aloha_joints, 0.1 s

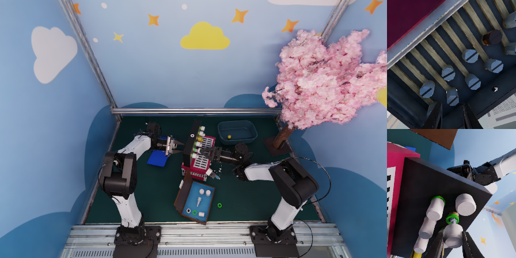R joints 29 101 41 60 -46 -114, 323 11 197, 27 96 0, -38 11 92, 24. L joints -6 106 73 -37 81 -72, 344 99 200, -5 -99 -15, 78 -13 61, 27. Camera -131 65 903, 65 -1 -76, -1 -100 1
[-0.103, 1.849, 1.278, -0.649, 1.408, -1.260, 0.29, 0.512, 1.765, 0.710, 1.053, -0.801, -1.989, 0.25]

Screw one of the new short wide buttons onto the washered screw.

[-0.110, 1.858, 1.273, -0.624, 1.415, -1.280, 0.28, 0.512, 1.765, 0.710, 1.053, -0.801, -1.989, 0.00]
